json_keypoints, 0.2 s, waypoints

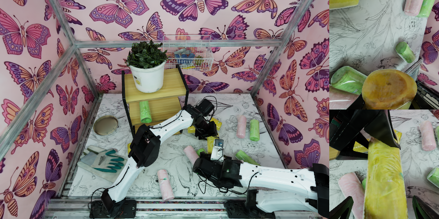R 205 -154 130, 79 -13 -59, -16 -99 1, 88. L 298 -172 131, -12 -62 -78, -11 -77 63, 44. Camera -129 66 867, 64 1 -77, 0 -100 -1
{"right": {"points": [110.1, -138.5, 201.0, 214.2, -101.1, 129.5, 196.8, -207.8, 130.2]}, "left": {"points": [313.3, -97.6, 224.2, 294.8, -196.2, 151.0, 302.1, -147.4, 111.0]}}

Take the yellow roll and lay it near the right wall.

{"right": {"points": [110.1, -138.5, 201.0, 210.9, -121.1, 129.7, 200.0, -187.8, 130.1]}, "left": {"points": [313.3, -97.6, 224.2, 297.4, -179.5, 137.3, 299.7, -164.1, 124.7]}}
